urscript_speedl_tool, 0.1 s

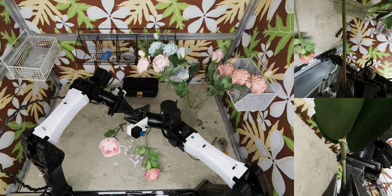R -80 568 358, -96 10 26, 4 -88 48, 24. L -67 599 406, 84 53 -13, 55 -79 27, 0. Camera 899, 0 78 62, 100 0 0

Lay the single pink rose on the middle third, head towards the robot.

speedl(in_tool([-0.068, 0.004, -0.161, -0.42, -0.45, 0.12]), a=5) # right
rq_move(190) # right
speedl(in_tool([0.031, -0.042, 0.031, 0.22, 0.10, 0.08]), a=5) # left
rq_move(254) # left
